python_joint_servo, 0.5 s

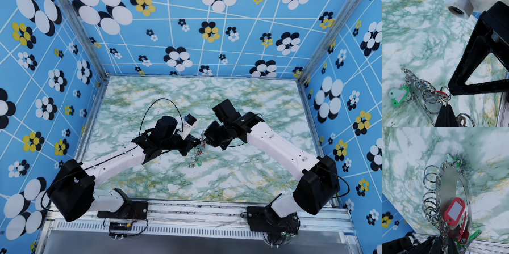R joints 40 89 74 -49 -17 78, 257 -31 163, 13 49 -86, -53 -69 -48, 8. L joints -38 77 44 -3 25 -9, 251 8 157, 29 -79 -54, -76 -53 38, 1. Camera -115 12 918, 50 3 -87, 5 -100 -1
right.servo_j([0.696, 1.551, 1.293, -0.859, -0.302, 1.355])
right.gripper.move(0.008)
left.servo_j([-0.672, 1.340, 0.765, -0.047, 0.435, -0.152])
left.gripper.move(0.001)

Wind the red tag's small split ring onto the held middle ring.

right.servo_j([0.571, 1.695, 1.411, -0.999, -0.581, 1.209])
right.gripper.move(0.012)
left.gripper.move(0.000)
